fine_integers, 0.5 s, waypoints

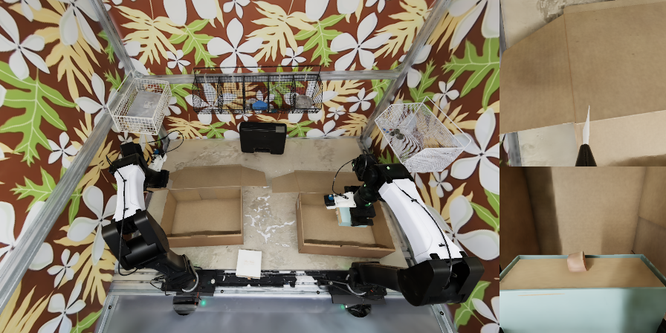R 205 -286 186, 1 1 -100, 100 -7 1, 91. L 330 426 186, 37 -6 -93, -7 -100 3, 0. Camera -103 47 878, 59 4 -80, 2 -100 -4
20454,-28563,18579,-22941,-21451,-251,9128,33002,42609,18568,30388,-998,5859,42

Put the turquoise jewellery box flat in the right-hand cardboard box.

20454,-28563,18579,-23010,-21446,-219,8806,29773,44148,18368,29514,527,4185,0
